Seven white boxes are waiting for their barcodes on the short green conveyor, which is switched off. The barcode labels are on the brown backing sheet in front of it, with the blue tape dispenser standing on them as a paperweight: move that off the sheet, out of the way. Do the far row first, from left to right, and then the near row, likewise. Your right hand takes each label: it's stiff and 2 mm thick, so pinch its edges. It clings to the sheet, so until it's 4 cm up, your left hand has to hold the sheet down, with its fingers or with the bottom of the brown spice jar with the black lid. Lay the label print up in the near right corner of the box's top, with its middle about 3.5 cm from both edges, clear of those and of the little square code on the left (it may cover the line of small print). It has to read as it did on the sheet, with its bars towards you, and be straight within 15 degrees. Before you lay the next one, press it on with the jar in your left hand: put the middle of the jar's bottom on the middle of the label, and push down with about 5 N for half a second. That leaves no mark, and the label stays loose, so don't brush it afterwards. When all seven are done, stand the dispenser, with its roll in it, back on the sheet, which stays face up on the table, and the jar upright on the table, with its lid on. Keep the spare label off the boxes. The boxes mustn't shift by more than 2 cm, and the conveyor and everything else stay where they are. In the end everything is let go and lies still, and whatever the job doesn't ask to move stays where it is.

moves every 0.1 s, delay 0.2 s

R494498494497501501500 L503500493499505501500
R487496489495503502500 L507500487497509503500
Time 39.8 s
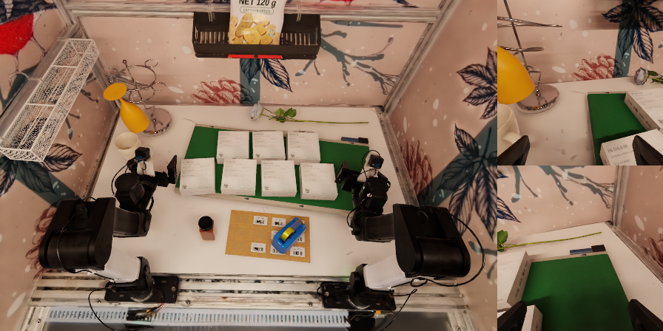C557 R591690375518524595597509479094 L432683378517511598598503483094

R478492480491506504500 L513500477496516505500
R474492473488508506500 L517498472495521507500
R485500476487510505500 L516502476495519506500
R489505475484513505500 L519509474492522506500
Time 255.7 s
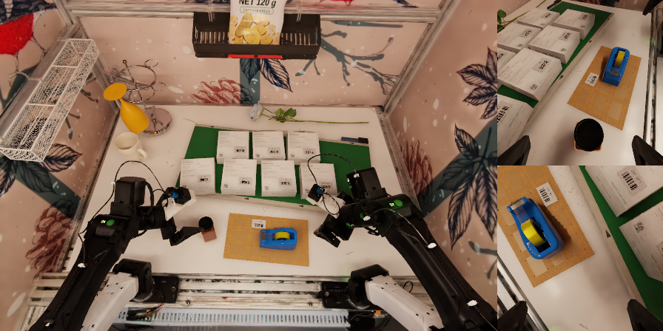C557 R555688324466591525557499582093 L466682326578554530535502406092

R507492494500499503500 L502496497
R506491496500499503500 L501499498
R504490496501499503500
R504490497502499503500
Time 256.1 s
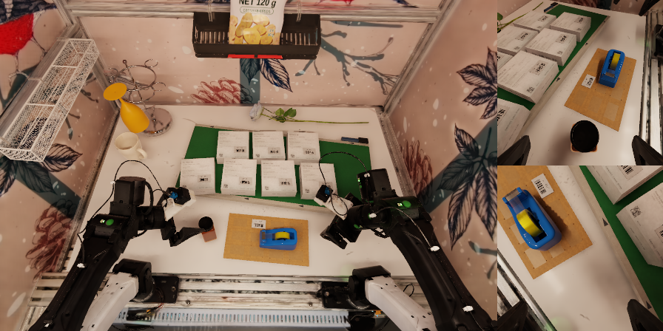C557 R559687323466591524559501581093 L467680325580553528533500406092

R504490497502499503500
R502491497501498503500
R499492497501497503500
R496493497501497503500
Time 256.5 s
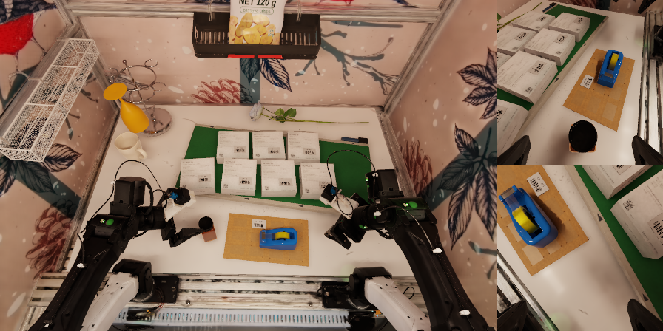C557 R562686323466590526561501579093 L467680324580553528533500406092

R495494497501497503500
R496494498501497503500
R496494498501497503500
R497494498
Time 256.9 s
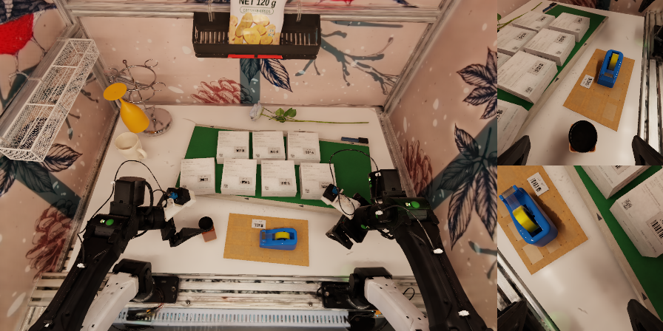C557 R561686323465590525560501580093 L467680324580553528533500406092

R497495499
R498498499
hold
hold
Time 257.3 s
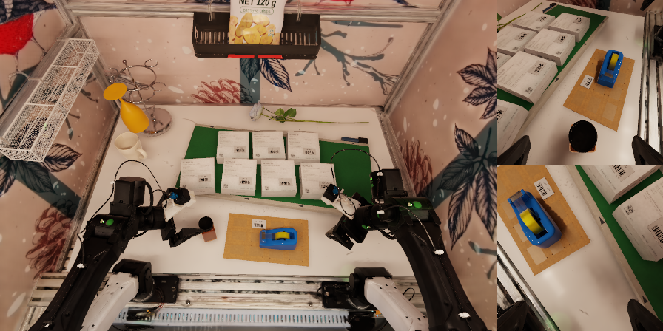C557 R561684322462589526559502581093 L467680324580553528533500406092

hold
hold
hold
hold
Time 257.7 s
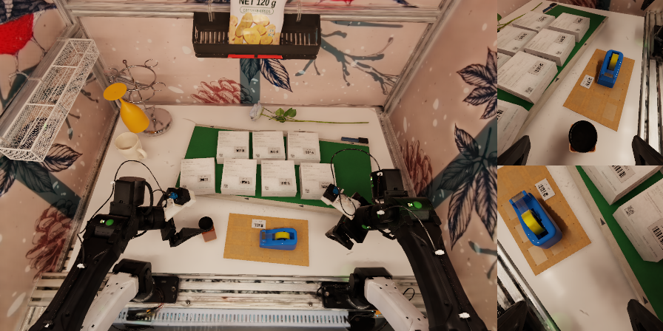C557 R561684322462589525559502581093 L467680324580553528533500406092

hold
hold
hold
hold
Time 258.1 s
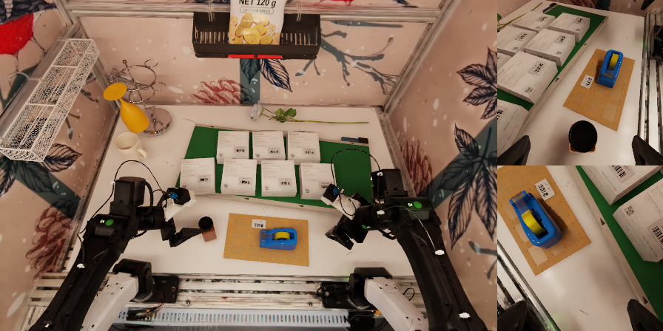C557 R561684322462589525559502581093 L467680324580553528533500406092

hold
hold
hold
hold
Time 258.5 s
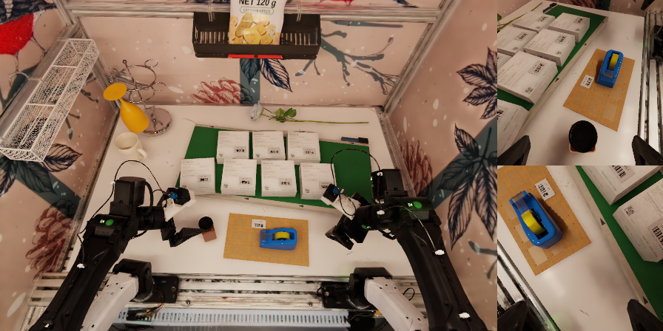C557 R561684322462589525559502581093 L467680324580553528533500406092

done
